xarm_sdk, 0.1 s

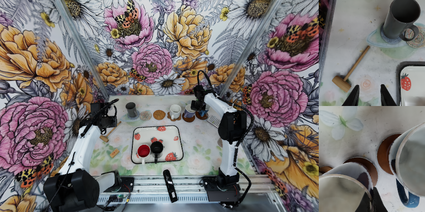R 478 -243 104, 27 -9 -96, -30 -95 0, 6. L 325 357 181, 56 4 -83, 8 -100 0, 32. Camera -65 58 794, 65 -1 -76, -1 -100 0
right.set_servo_cartesian([478.3, -242.7, 103.8, 179.8, -16.5, -17.2])
right.set_gripper_position(53)
left.set_servo_cartesian([324.5, 356.9, 180.7, 179.7, -34.3, 4.8])
left.set_gripper_position(288)

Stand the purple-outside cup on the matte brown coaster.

right.set_servo_cartesian([477.9, -242.6, 97.5, 180.3, -17.6, -17.3])
right.set_gripper_position(0)
left.set_servo_cartesian([324.4, 356.8, 180.5, 179.8, -34.2, 4.8])
left.set_gripper_position(295)
